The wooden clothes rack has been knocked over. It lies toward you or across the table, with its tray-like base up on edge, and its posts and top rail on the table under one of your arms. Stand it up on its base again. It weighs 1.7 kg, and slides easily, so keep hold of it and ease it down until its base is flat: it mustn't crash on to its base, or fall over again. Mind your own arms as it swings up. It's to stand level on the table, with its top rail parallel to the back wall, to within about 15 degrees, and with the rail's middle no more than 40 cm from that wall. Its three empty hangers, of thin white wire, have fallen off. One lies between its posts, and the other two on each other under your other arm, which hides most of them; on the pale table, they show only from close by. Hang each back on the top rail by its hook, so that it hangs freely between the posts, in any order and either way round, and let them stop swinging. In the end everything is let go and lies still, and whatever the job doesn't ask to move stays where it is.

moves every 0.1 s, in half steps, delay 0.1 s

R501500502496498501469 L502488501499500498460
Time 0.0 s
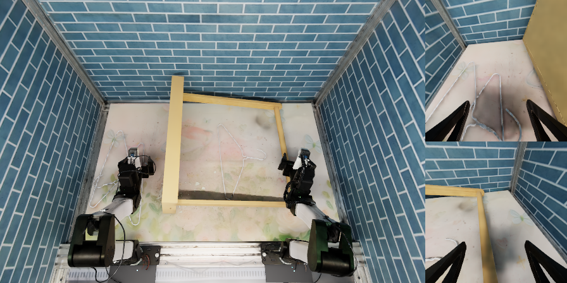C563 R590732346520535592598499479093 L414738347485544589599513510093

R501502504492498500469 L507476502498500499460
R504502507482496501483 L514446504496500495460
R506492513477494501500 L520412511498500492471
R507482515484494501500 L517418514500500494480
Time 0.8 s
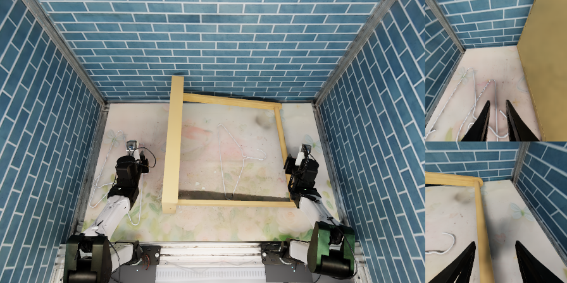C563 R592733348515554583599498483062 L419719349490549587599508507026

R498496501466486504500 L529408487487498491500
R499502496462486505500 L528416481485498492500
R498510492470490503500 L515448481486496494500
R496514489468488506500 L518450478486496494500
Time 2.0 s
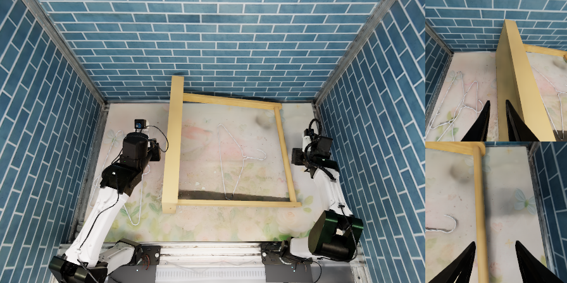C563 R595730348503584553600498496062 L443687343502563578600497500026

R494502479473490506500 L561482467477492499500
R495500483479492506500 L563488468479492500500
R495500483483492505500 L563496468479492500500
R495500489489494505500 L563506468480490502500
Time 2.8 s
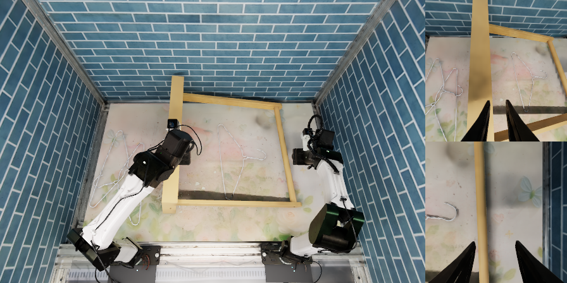C563 R594730346499591542600501501062 L473687335507578562600493498026

L556536470481488506500
L552544472481488506500
L549548475481488506500
L547552475481488506500
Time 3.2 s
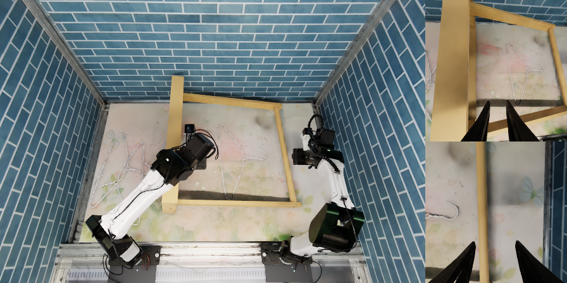C563 R594730345498591541600501502062 L484695330505585553600494500026

L545556478481488506500
L544560474481490506500
L542564475480490504500
L527544479486492502500
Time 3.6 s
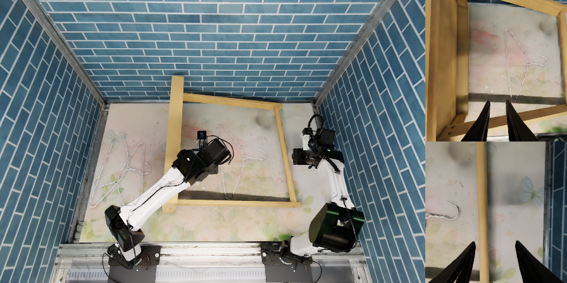C563 R594730345498591541600501502062 L492705327501589545600497503026

L528546481484492503500
L529552479484492503500
L539568476480494504500
L527554479485496505500
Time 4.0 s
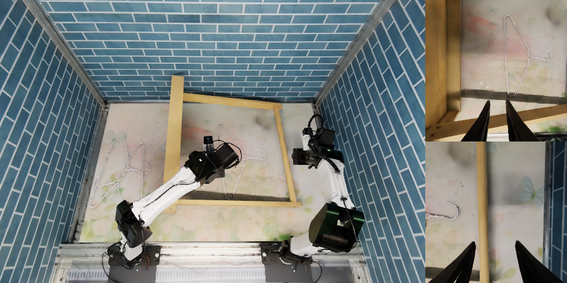C563 R594730345498591541600501502062 L498714324500593537600498506026

L527556479485494505500
L529558479484492503500
L533566477482494503500
L528556481484496503500
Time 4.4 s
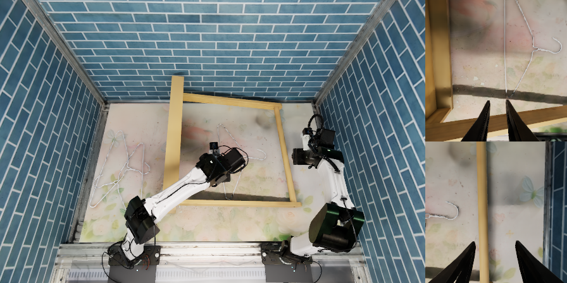C563 R594730345498591541600501502062 L502722322498595531600500508026

L524546484486496502500
L519534486490494501500
L519532486490494503500
L517532487491496505500
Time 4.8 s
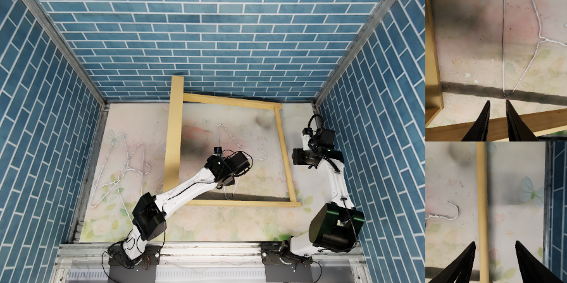C563 R594730345498591541600501502062 L505729320497597525600500509026

L513528488493496504500
L507524489493498504500
L505518490495498504500
L505520490493498504500
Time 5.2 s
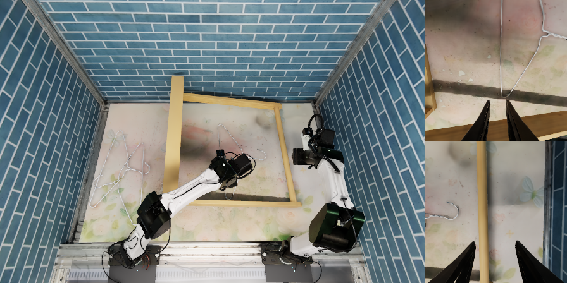C563 R594730345498591541600501502062 L507732319498597522599500510026

L505524490494498506500
L505524490494498506500
L501516491495498506500
L500506494
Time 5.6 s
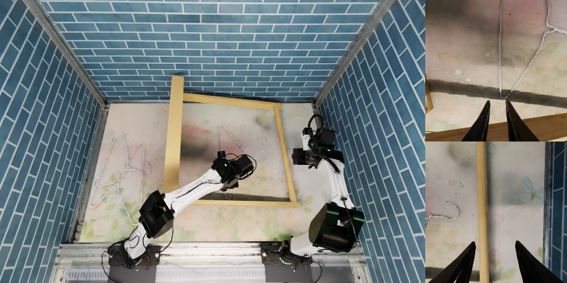C563 R594730346498591541600501502062 L508735318497598520599501510026

L499502496
L497502497
L496502495
L496504495
L497504497
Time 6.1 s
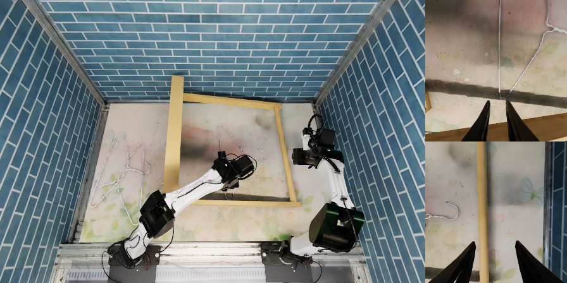C563 R594730346498591541600501502062 L509735318497598520599500511026

L495504497
L493502496
L493500498
hold
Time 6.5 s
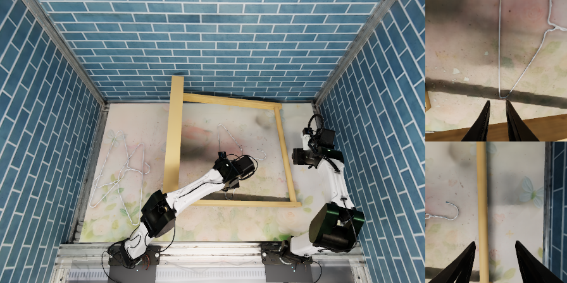C563 R594730346498591541600501502062 L509735318496598519599502511026

hold
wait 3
L501512504
L502526506
L505554511504500501500
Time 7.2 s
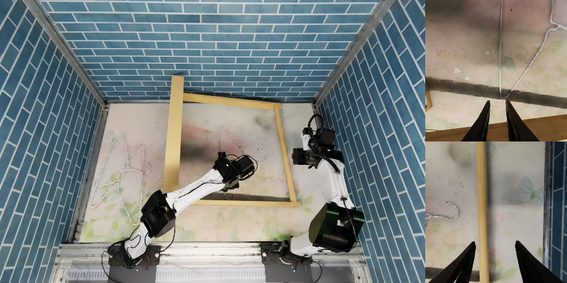C563 R594730346498591541600501502062 L509735318496598519599502511026

L504584513504498501500
L504582513
L508584519506498500500
L511582524508498498500
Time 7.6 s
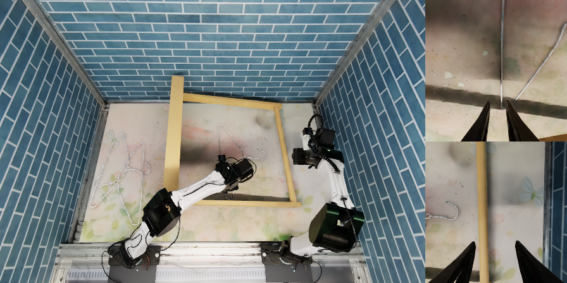C563 R594730346498591541600501502062 L508747318494598519599504511026

L508560520508498498500
L505556517506498498500
L501548516
L498540515
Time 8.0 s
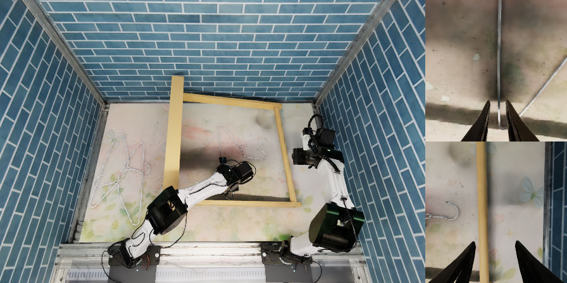C563 R594730346498591541600501502062 L510755320495598521599503512026

L495538512
L494528508
L494528508
L494528508502500501474
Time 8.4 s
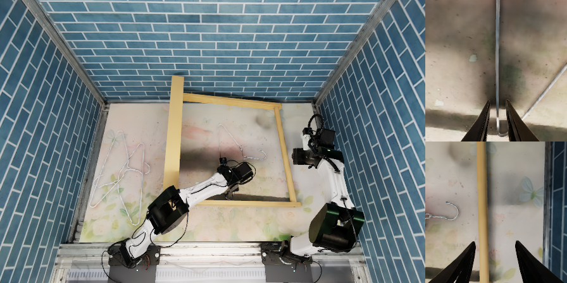C563 R594730346498591541600501502062 L511756320495597522599502512018

L494528508502500501474
L491528505501500502490
L492528502
L492528502
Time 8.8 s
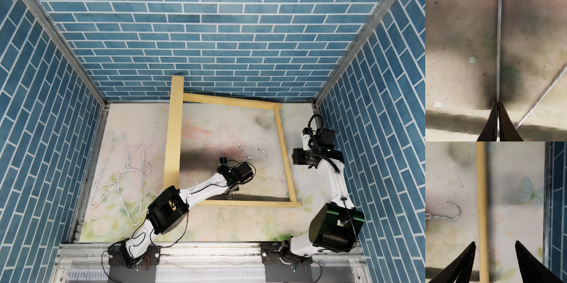C563 R594730346498591541600501502062 L511756321495597523599502512003

L492528502
L492520502
L492510502
L492484502
L492456502
L491428505499498498497
L492400509
L492388509504498493497
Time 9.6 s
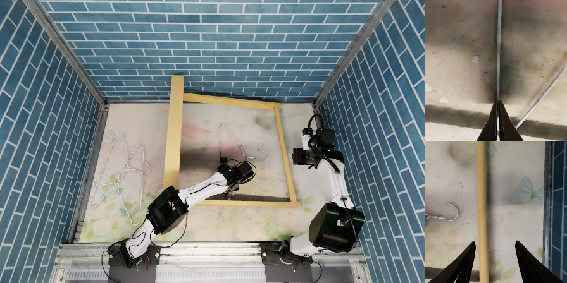C563 R594730346498591541600501502062 L510751321494597522599504512003

R495504506 L484376509504496486497
R492508509 L479366506507496481497
R489510512 L476356510508496477497
R491506511 L486380508506496479497
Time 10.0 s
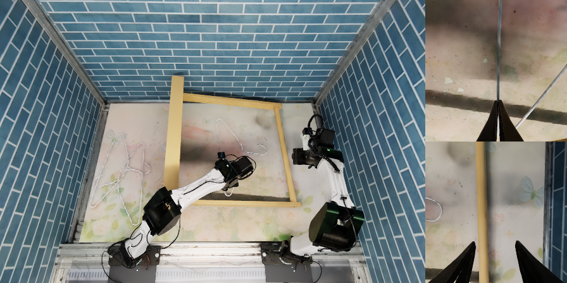C563 R594731346498591541600501501062 L508739322496597523599500514003

R481512518 L483386507508498477497
R472518523 L478392505507498475497
R467524529 L470382505508496470497
R473518523 L474398504507498475497
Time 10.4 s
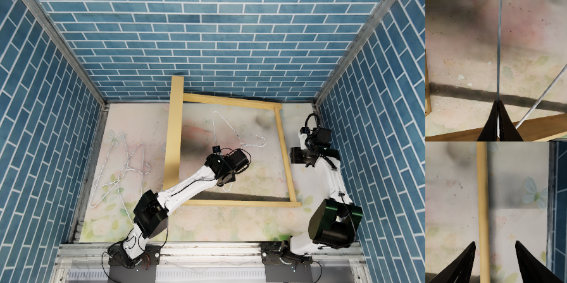C563 R591733349498591541600501502062 L505727324504597526598492517003

R476518524 L471400502507498475497
R476520524 L468404497506498473497
R469526528 L460398498508498470497
R473520523 L468410497509498474497
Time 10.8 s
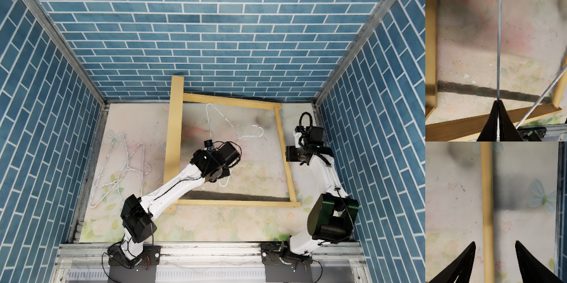C563 R588737352498591540600501502062 L499716325512595528596482521003

R481512518 L466404500510498472497
R486506517 L464408498510500470497
R484508517 L454404501510498465497
R486506515 L463416503512500469497
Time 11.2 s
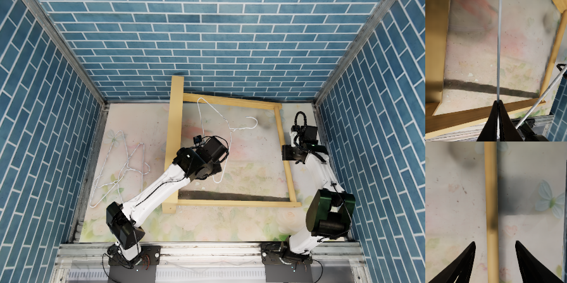C563 R586740354498591540600501502062 L491705326521593532592471525003

R486502510 L465412502515500466497
R492496509 L463414501517502466497
R494494508 L451410503516500462497
R494496506 L464418505515502468497
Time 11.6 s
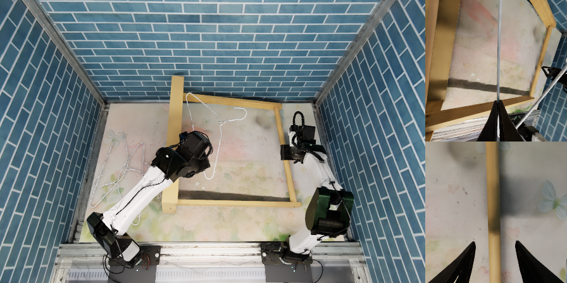C563 R585740354499591540600501501062 L482697327530589535587460528003

R494496506 L463416503519502465497
R494496506 L461422502521504464497
R495496504 L448418499521502460497
R497498503 L461422502521502466497
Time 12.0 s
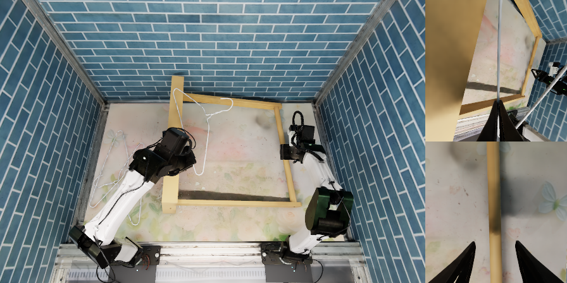C563 R585740355498591541600501501062 L472691328538584540580449531003

L465418500525504465497
L462422499526504463497
L447422497526504461497
L433414500529500460497
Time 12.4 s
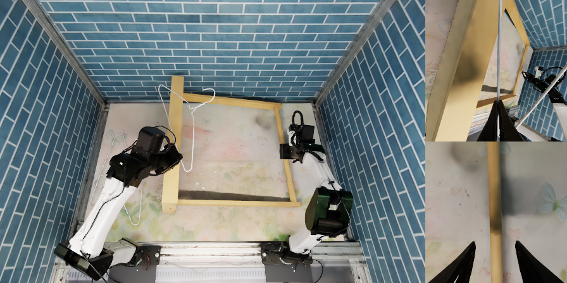C563 R584740355498591541600501501062 L464686328545577545572439533003

L440408495533502458497
L447414491533504458497
L448418489536506460497
L448418487538506459497
